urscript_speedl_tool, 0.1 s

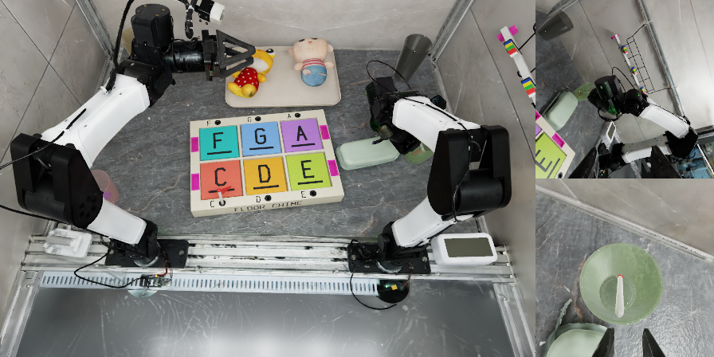R 395 723 486, 70 69 18, 36 -12 -93, 22. L -40 477 527, 99 9 14, 14 -90 -42, 37. Camera 840, 0 89 45, 100 -1 0

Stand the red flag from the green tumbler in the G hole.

speedl(in_tool([-0.002, 0.000, 0.051, -0.04, 0.01, 0.12]), a=5) # right
rq_move(195) # right
speedl(in_tool([0.000, 0.000, 0.000, 0.00, 0.00, 0.00]), a=5) # left
rq_move(150) # left
